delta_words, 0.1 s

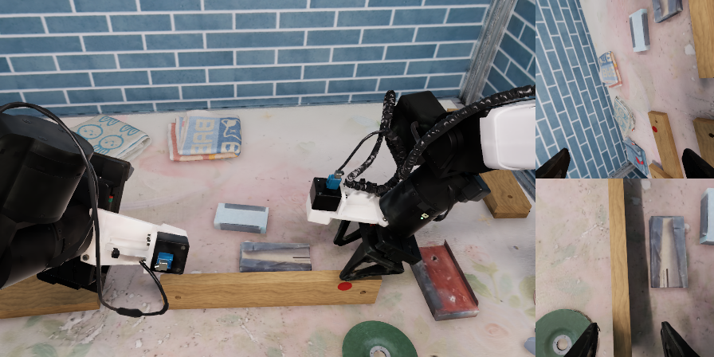R 116 468 379, -55 84 1, -2 -2 100, 54. L -160 365 353, 19 57 80, -22 82 -53, 93. Camera 561, 2 66 75, 100 -3 0

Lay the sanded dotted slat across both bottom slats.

R left 7 near 6 tipnear 1 ccw 2 tipleft 2 open 1 L right 1 up 20 away 5 tipaway 4 ccw 1 tipright 2 open 1
